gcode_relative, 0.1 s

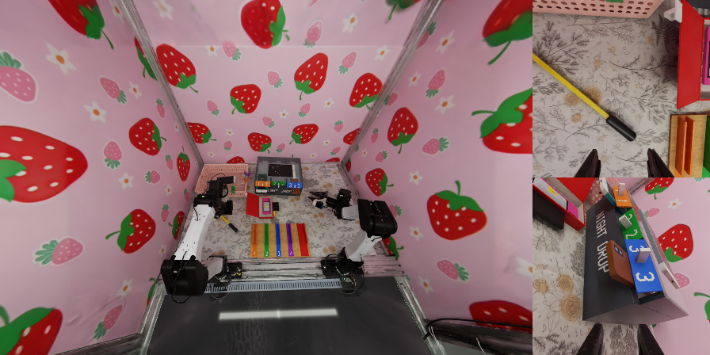R 375 -207 106, 54 83 -16, 54 -19 82, 31. L 256 284 168, 33 -8 -94, -1 -100 9, 40. Camera -119 87 893, 63 -2 -77, -3 -100 0

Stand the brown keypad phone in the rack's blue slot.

T1 G91 G1 X5.1 Y3.7 Z-4.4 A-1.5 B-6.3 C3.3 S32.0
T2 G91 G1 X4.0 Y1.0 Z5.6 A0.2 B-4.0 C-4.7 S40.1
